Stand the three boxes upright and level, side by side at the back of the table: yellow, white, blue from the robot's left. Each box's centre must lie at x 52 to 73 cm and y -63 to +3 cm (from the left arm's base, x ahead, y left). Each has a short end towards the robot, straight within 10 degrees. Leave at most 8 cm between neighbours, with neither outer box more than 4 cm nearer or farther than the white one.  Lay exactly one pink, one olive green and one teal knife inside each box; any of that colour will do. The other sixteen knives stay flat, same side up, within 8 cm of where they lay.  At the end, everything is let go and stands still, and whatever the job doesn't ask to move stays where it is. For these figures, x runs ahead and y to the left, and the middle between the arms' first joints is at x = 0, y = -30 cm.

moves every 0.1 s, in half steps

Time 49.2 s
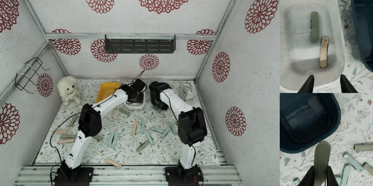C551 R539694377525593526585492448022 L499696393516588545598490484043

R531484559495484488490 L507488410496492506500
R531486563495484488490 L507490412496492506500
R529486563495484488490 L503496412495492508500
R531490563495484488490 L503500412495492508500
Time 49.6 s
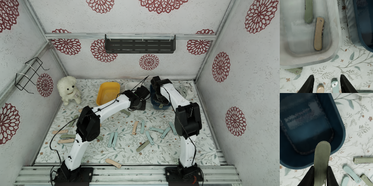C551 R542694388526593525588488454022 L502698379513590541599493485043

R531492561495484488490 L501506412495492508500
R531496561497484490490 L501510414493492507500
R531498559497484490490 L501512418495492508500
R527496540497488490490 L497500444498492506500
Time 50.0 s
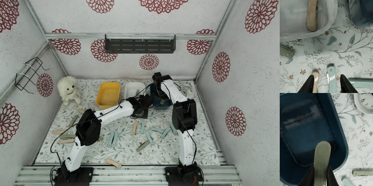C551 R544696397527593526591484461022 L504704367509593536599496485043

R523498536497490492490 L494498447498492506500
R522498530497492492490 L492496453500492504500
R522498532499492492490 L490500449500492506500
R524498524499494492490 L492496455500494506500
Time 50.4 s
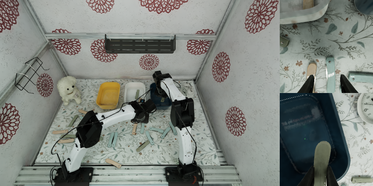C551 R545697402528593525592482465022 L505707360506594534599498487043

R521496516498496494490 L495490463502494504500
R519490514 L490490469502494504500
R515488511 L486492471502494504500
R515490509 L488492471502494504500
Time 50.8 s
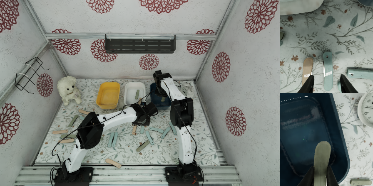C551 R546698403528593525592481467022 L506708357505594533599499488043

R515492509 L490490473502496504500
R517494509 L492486473
R517492511 L490488473
R517492509 L488488477502496504500
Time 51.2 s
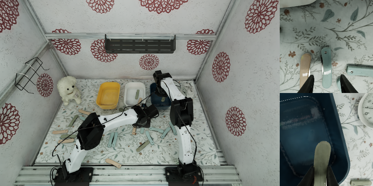C551 R546698404528593525592481467022 L507710354505595532599499488043

R515490509 L487484483
R515490507 L487480487
R515490507 L487480489
R514490505 L487482489
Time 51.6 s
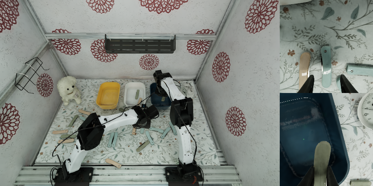C551 R547698404529592525592481467022 L507710354504595532599499488043

R514492505 L487480489
R508496503 L487484489
R504498500 L491488493
L492498497
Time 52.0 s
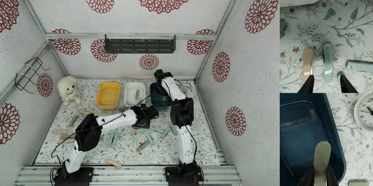C551 R548697405530592526592480466022 L505707352504594533599500489043

L496504500
L498506500
L500504500
hold
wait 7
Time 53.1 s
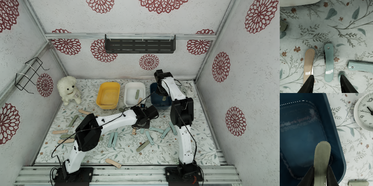C551 R548697405530592525592479467022 L505707352503594533599501490043

hold
hold
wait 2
R500524502500498500490 L506528504
R502552502 L511554509
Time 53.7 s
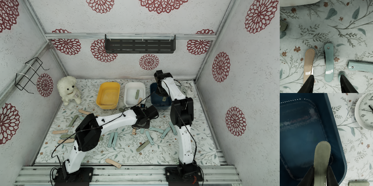C551 R549700404530592524592479467022 L505707352503594533599501490043

R504574504502496500490 L513570511
R503574512506496500490 L513578511
R500558522512496501490 L509564509
R500546528514498503490 L509548509
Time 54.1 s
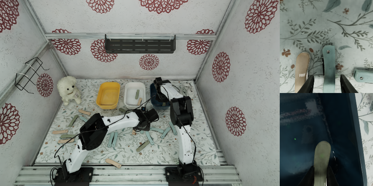C551 R549713402531593522592477469022 L506717353501595532599502490043

R500536528512498503490 L509538509
R500530522510500503490 L507540507
R501522518506500502490 L504536504
R501518510 L502528502
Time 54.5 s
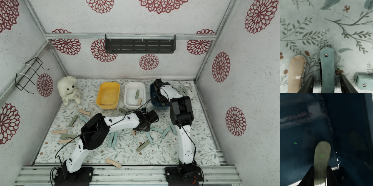C551 R549717404530592526593479469022 L506720353502594533599501490043

R501512508 L502520504
R502508506 L502518502
R502508504 L500518502
R502508504 L500518500
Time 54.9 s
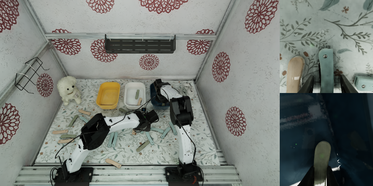C551 R549717405530592526593479469022 L507720354503594534599500490043

R502508502500500500514 L498518500498500502460
R500504502500500500508 L500518500498500502460
R498500502502500500507 L500516498498500502477
L500516496498500502478
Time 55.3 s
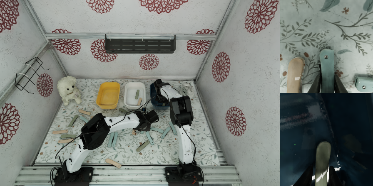C551 R549718405530592526593479468030 L507720354503594534599501490022

L500516496498500502478
L500516498498500502478
L500516498
R500472496 L492482505
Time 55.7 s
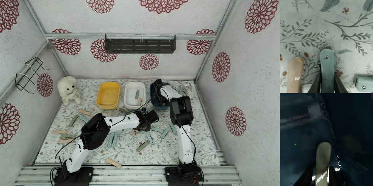C551 R549718405530592526593479468030 L507720354503594534599501490022

R498444498 L485450511
R496418494 L479426516496500498490
R493396493 L476402524498502494490
R488392475502494502520 L474382530501502490490
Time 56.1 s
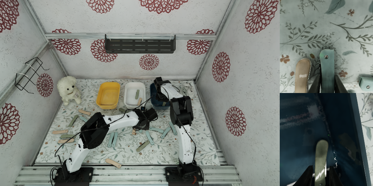C551 R549713405530592524592478469034 L504719355500595531599503489022

R483386461502490504520 L476360528503502488490
R474392446504482506512 L477346532505502484490
R461408435505476508500 L473344534507504483490
R452438422501472510500 L459364539505504484490
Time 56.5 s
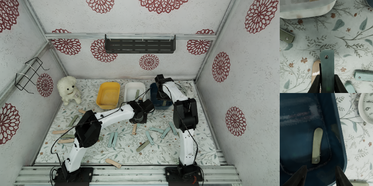C551 R549701398528592526594479473050 L501707360504595531599500489022

R446458423501472510500 L446382542505504486490
R445468429505472512500 L440402549505504486490
R445472431507472513500 L440412551505504486490
R445470433509472513500 L440422553505506484490
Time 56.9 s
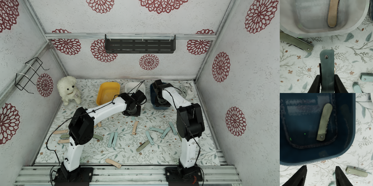C551 R542700383521594526597481488050 L491700370506595529599497489022

R445468437511472515500 L440428553507506485490
R445470437509472515500 L440434551507508485490
R447472436509472515500 L442436551509508485490
R445474435509472515500 L446436554509508485490
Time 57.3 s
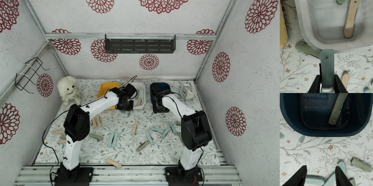C551 R536698371514595529599486500050 L479700378509596526599494489022

R445478431507472515500 L445434556511508483490
R445480431507474515500 L447434558511508483490
R447484432507474515500 L449432560511508483490
R447490432507474515500 L449432562513508485490
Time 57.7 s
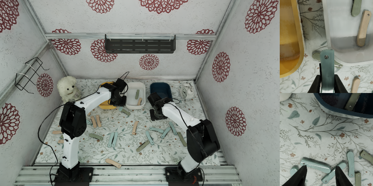C551 R530699359506595531599489513050 L469699387513596526599490488022

R449496432505474514500 L453436564513508485490
R449502434505474514500 L449450562509508487490
R451508436505474514500 L449460558505508488490
R461500457505482514500 L467464537505508490490
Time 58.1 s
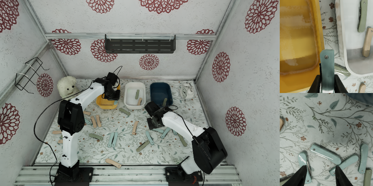C551 R525702347499595530596493526050 L459697397517594528598486487022

R463500465507484515500 L471462532505508492490
R464500471507484515500 L476460526507508493490
R465504467505484512500 L475460532507508491490
R470498476505486512500 L476460526507504491490
